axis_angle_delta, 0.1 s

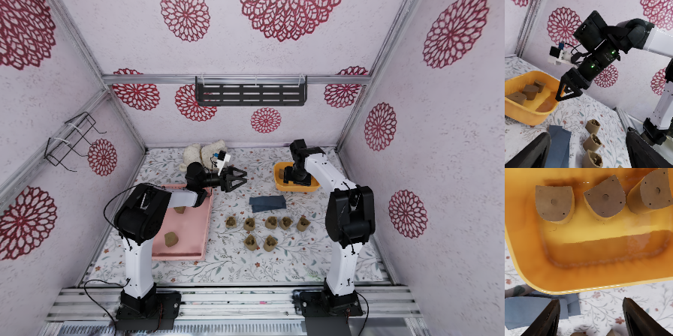R 443 -236 105, 25 -1 -97, -16 -99 -3, 59. L 406 -10 192, 4 -100 6, -86 -1 52, 71. Camera -52 -41 799, 64 -1 -77, -1 -100 0

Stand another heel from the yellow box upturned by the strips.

right position: 4.7 -1.2 0.3; rotation: 0.07 -0.36 0.93 8.7; gripper: 6.0
left position: 0.0 0.0 0.0; rotation: 0.36 0.93 -0.04 0.1; gripper: 7.2
